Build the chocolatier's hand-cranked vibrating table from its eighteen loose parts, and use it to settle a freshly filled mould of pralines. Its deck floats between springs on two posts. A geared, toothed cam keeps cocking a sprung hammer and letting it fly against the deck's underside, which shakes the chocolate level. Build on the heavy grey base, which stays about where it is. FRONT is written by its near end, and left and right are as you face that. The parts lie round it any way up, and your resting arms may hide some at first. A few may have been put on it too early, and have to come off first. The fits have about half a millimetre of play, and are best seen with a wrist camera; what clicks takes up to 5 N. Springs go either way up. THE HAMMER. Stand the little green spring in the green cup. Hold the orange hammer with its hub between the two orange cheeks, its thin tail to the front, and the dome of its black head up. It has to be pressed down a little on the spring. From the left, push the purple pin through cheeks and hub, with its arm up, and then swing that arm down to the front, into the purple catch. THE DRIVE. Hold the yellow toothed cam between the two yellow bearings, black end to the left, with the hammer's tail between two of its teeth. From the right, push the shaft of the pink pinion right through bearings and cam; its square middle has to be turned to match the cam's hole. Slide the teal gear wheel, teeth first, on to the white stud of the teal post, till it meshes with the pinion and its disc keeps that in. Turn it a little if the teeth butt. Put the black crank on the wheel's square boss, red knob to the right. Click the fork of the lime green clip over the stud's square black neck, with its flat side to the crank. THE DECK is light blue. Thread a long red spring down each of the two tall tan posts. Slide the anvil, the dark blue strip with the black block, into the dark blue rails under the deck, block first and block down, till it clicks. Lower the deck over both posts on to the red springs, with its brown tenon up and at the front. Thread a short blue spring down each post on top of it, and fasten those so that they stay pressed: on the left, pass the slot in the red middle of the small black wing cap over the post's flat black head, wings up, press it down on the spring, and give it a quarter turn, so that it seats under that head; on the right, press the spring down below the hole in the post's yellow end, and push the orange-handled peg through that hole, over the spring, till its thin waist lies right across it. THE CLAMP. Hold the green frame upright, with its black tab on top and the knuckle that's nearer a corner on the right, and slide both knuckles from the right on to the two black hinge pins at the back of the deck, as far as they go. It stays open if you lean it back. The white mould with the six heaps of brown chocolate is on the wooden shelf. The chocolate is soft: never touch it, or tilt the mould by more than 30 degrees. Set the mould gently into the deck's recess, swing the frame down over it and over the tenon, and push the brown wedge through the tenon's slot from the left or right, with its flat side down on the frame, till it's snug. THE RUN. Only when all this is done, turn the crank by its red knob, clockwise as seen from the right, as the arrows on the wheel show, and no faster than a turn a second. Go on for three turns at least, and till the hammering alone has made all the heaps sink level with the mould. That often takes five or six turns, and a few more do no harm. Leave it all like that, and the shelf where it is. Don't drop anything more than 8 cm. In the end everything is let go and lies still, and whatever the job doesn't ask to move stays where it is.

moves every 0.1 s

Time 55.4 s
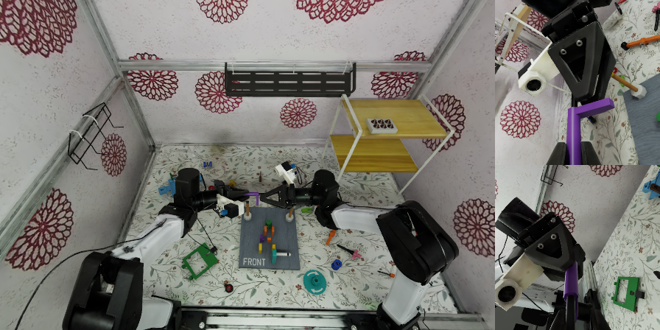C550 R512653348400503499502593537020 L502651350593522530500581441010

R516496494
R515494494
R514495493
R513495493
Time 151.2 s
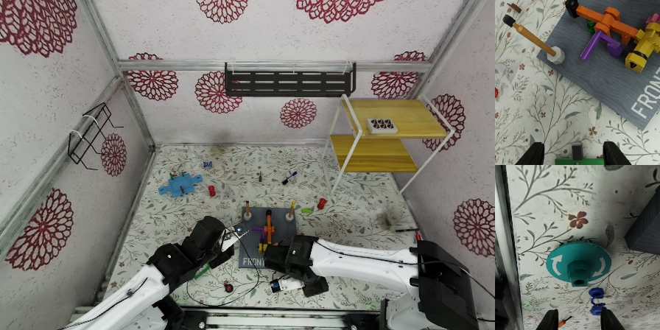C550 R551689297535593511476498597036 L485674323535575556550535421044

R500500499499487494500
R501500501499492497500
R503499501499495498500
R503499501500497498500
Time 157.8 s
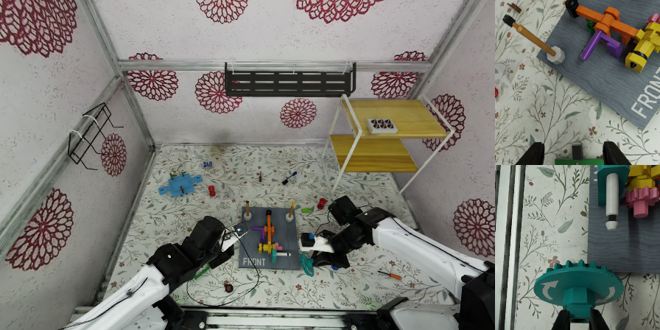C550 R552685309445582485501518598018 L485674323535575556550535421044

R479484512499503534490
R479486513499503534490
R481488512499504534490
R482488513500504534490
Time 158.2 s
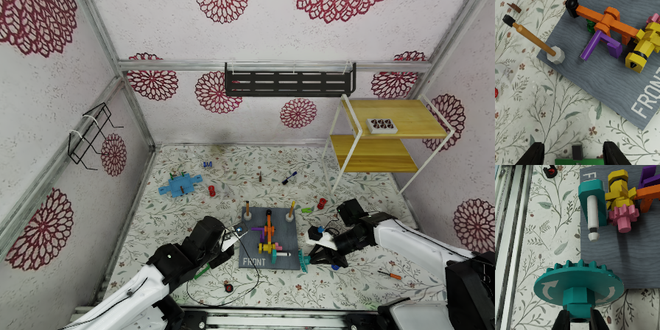C550 R550686311426566486505526597018 L485674323535575556550535421044

R483487513500504533490
R484487514501504532490
R486484512503502526490
R487484511503502522490
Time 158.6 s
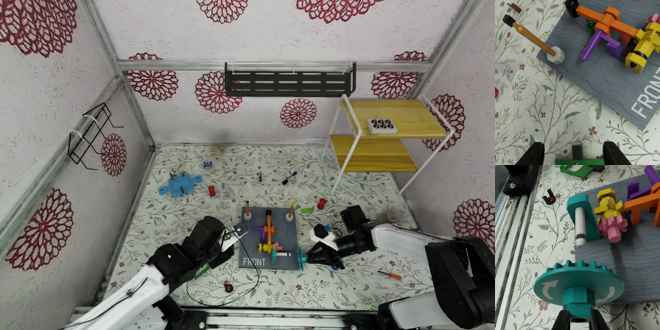C550 R548689313414550489505530595018 L485674323535575556550535421044

R487483511503502519490
R489485508502501516490
R489487505501500513490
R488487503501500510490
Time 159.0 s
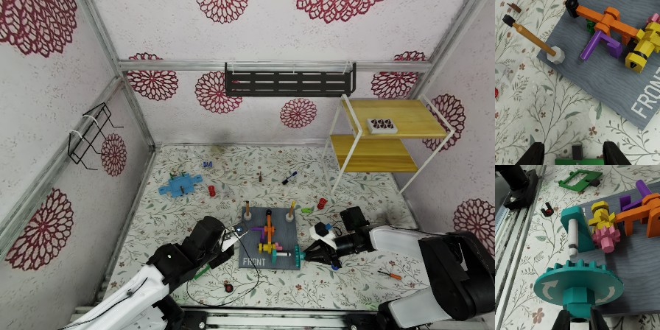C550 R547689315410543491506531595018 L485674323535575556550535421044

R490487501501499509490
R491487499501499508490
R490486498500498508490
R491486497501497508490
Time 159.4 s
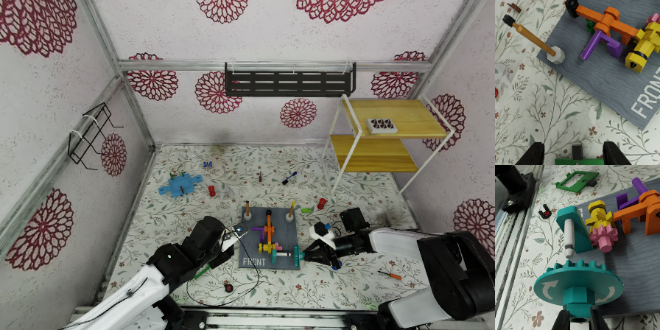C550 R546690315410543492508534594018 L485674323535575556550535421044

R492485498502497508490
R492485499502497508490
R492485499502497508490
R492485499502497508490
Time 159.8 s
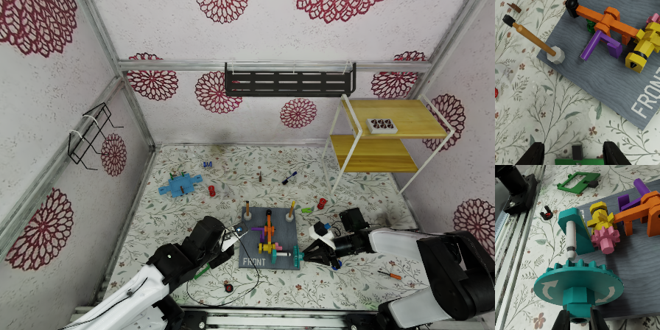C550 R546689315409541491507535594018 L485674323535575556550535421044

R493487499503498507490
R495489500503498506490
R497492500502499504490
R499495500
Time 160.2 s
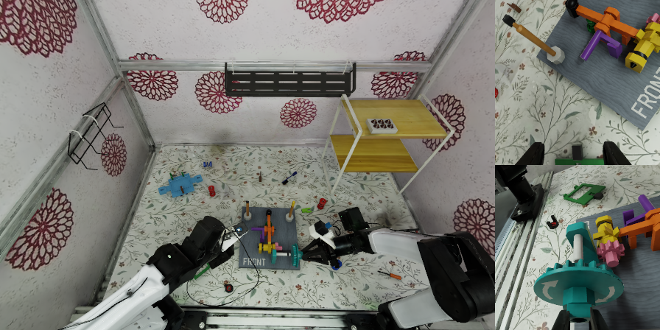C550 R544687315407536491503533594018 L485674323535575556550535421044

R500498500
hold
hold
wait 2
R498501500501500499490
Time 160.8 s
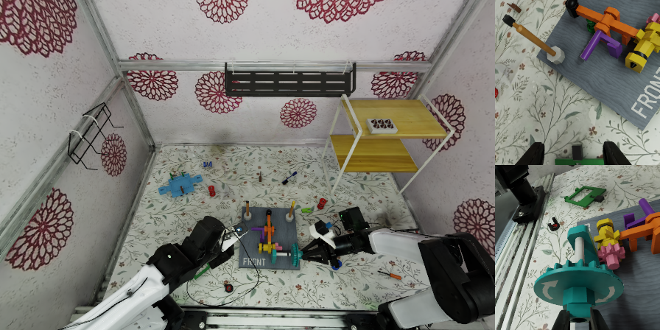C550 R544686315407536491503533594018 L485674323535575556550535421044

R495501500502500498490
R492501500
R492502502
R492503503
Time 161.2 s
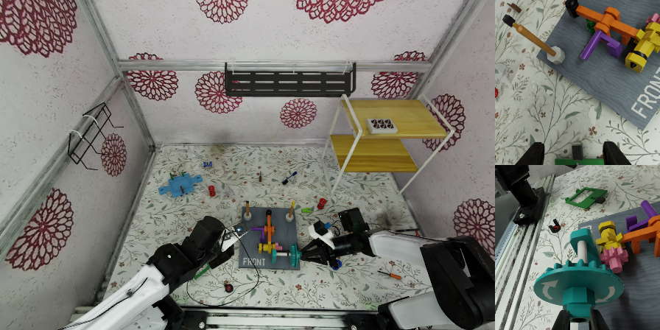C550 R543685314407536491504534594018 L485674323535575556550535421044

R500500500500500500490
R500500500500500500490
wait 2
R502501501502500499490
R505502502503499499490
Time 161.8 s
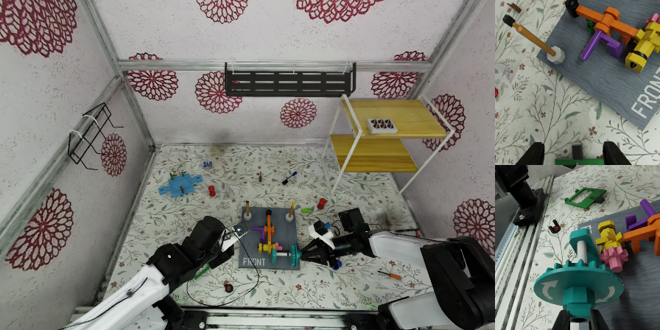C550 R543686314407536491504534594018 L485674323535575556550535421044

R507503504505499499490
R507503505505500498490
R505502506504500499490
R503502506
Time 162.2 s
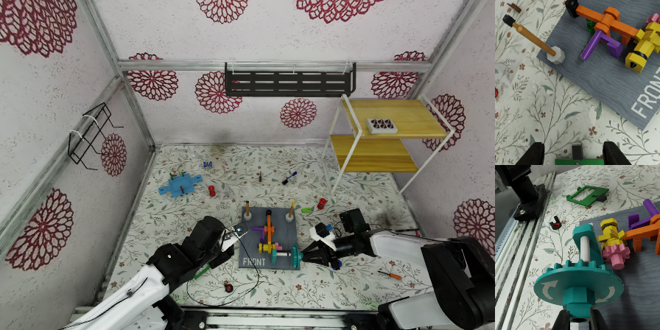C550 R544686313407536491502530595018 L485674323535575556550535421044

R502501506
R502501506
R502502506
R502502505
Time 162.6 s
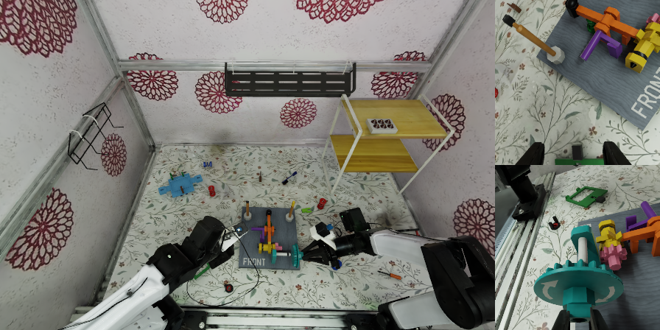C550 R544686314407536491502529596018 L485674323535575556550535421044

R501502503
R501502501
hold
hold
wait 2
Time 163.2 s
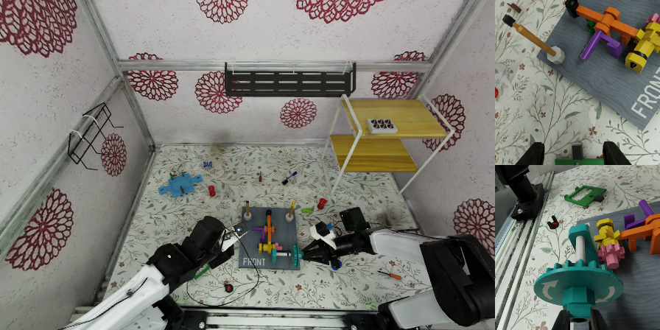C550 R545686314407537491503530595018 L485674323535575556550535421044

R499501501
R497501500500501498490
R497501500
R497500500
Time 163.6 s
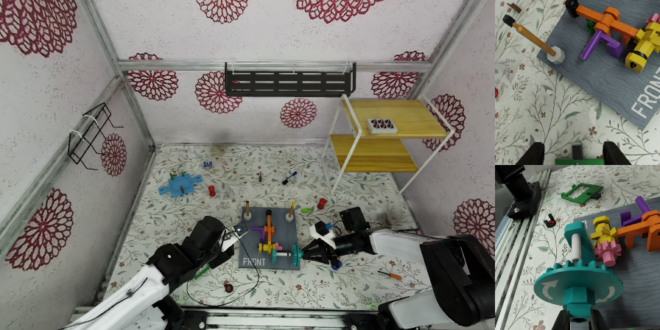C550 R545687315408538492504530595018 L485674323535575556550535421044

R498499499
R498499497
R497498497
R497498497
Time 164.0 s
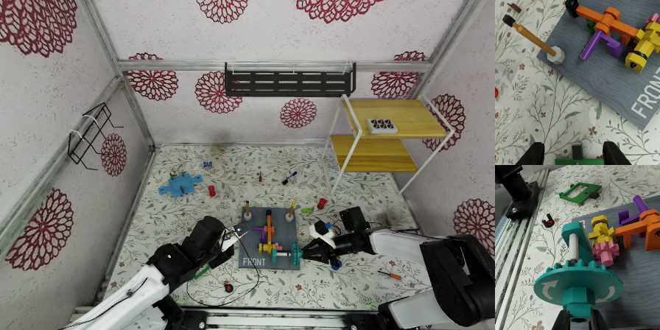C550 R545687315408539493505530595018 L485674323535575556550535421044

R498499497
R499499497
R500501497
R500501498
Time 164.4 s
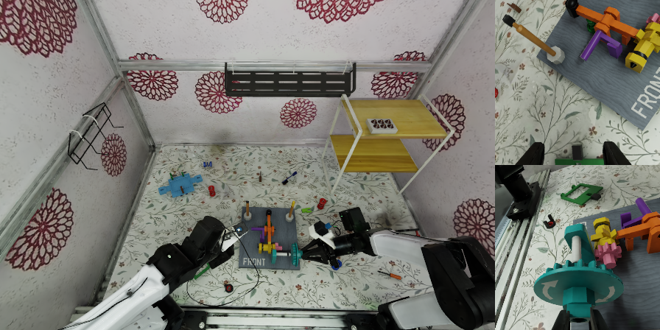C550 R544686315408538493505530595018 L485674323535575556550535421044

hold
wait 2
R497500499
R494500499
R494500500
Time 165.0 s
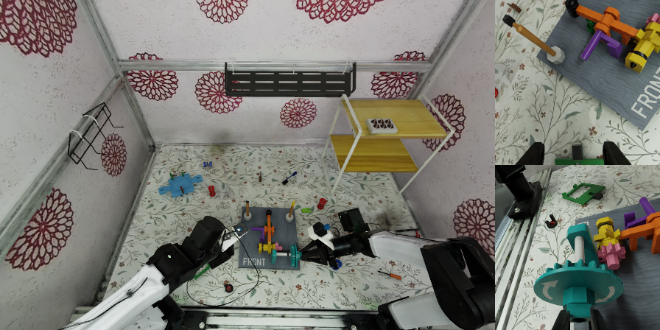C550 R543687314408538492504530595018 L485674323535575556550535421044

R494499502
R492499503
R490499504
R500500500500500500490
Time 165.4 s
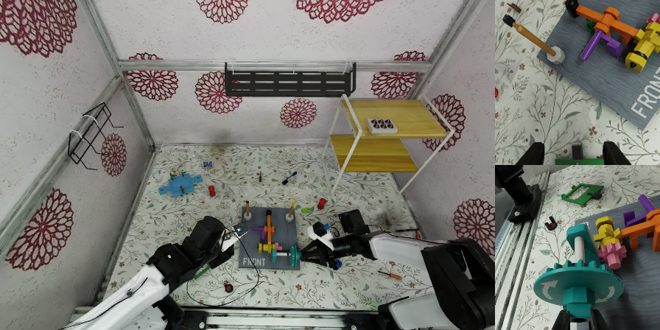C550 R543687314408538493506534594018 L485674323535575556550535421044

R500500500500500500490
R501500500
hold
R503500501502499500490
R506500502503498500490
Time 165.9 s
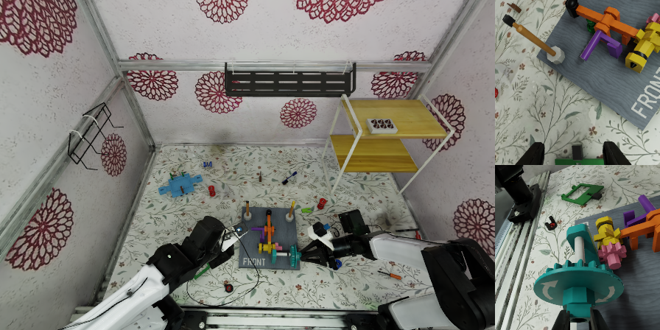C550 R543687314408538493506533594018 L485674323535575556550535421044

R508499504504498501490
R507498505503498501490
R504498506502499502490
R502497504
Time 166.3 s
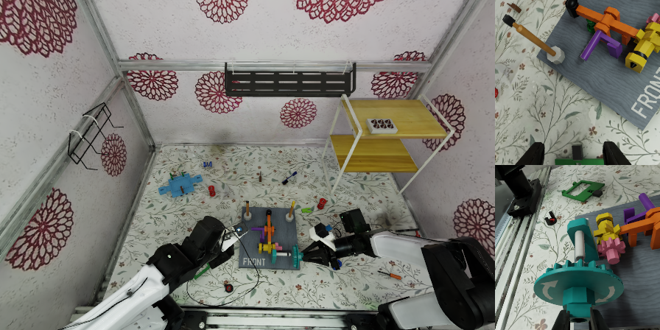C550 R545687314408539492504529595018 L485674323535575556550535421044

R501497503
R501497503
R501497503
R500496503
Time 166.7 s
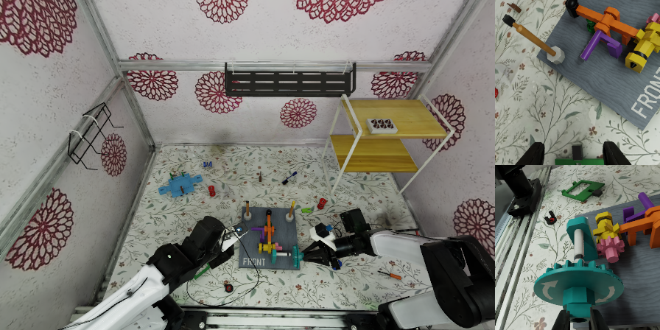C550 R545687314408539492504529595018 L485674323535575556550535421044

R499496502
R499497501
hold
hold
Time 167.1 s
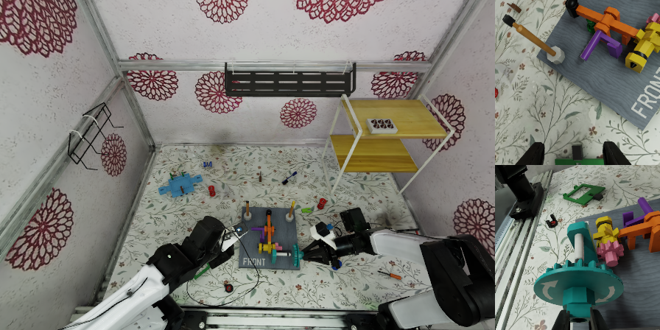C550 R545687314407537492503530595018 L485674323535575556550535421044

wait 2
R497500500
R494500500
R492500499
R491501499
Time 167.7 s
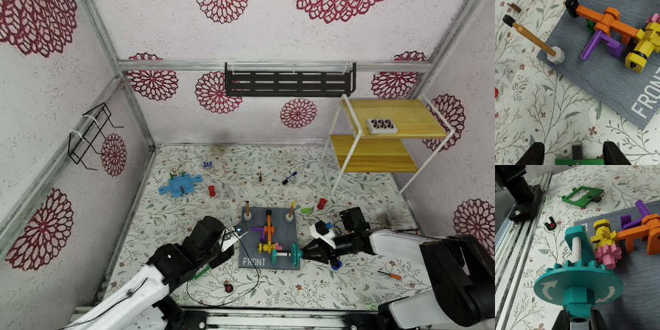C550 R544686315407536492504530595018 L485674323535575556550535421044

R490502497
R491503497
R491503498
R490502500
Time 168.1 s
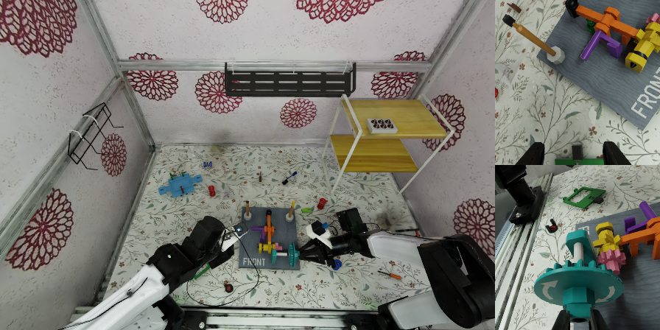C550 R541686315407536491504532595018 L485674323535575556550535421044

R490501500503500498490
R490501500
R490501500
R490502500
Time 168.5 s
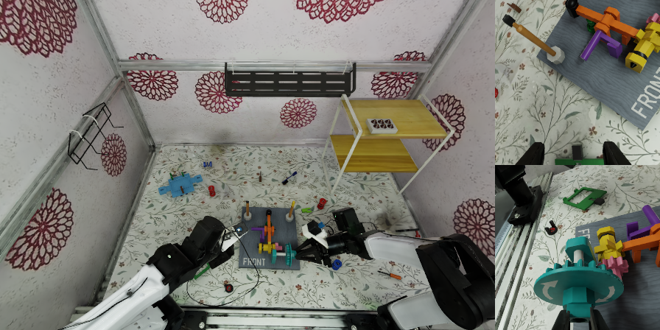C550 R539686315408537491503531595018 L485674323535575556550535421044

R490502499
R490502499
R490502500
R489502500
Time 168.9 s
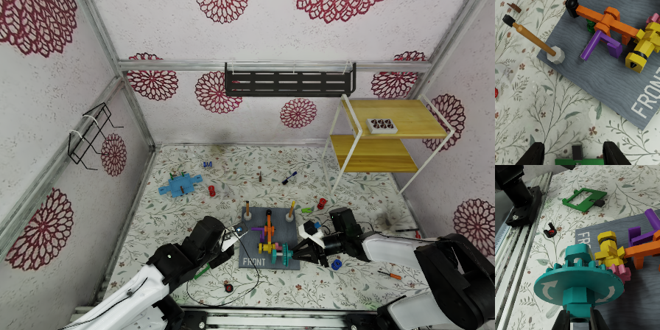C550 R536686315408538491503531595018 L485674323535575556550535421044

R489502500
R490502500
R490502500
R489502500
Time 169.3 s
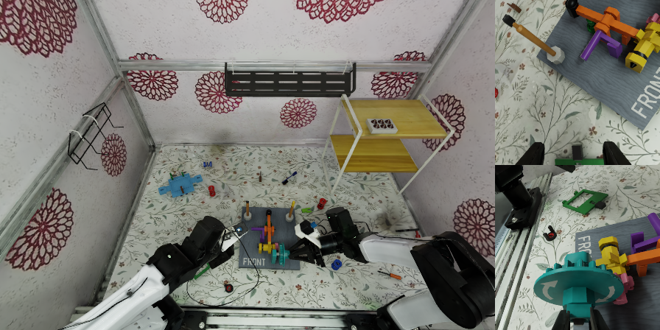C550 R534686315408538491503531595018 L485674323535575556550535421044

R489502500
R487501500504501500490
R500500500500500500490
R500500500500500500490
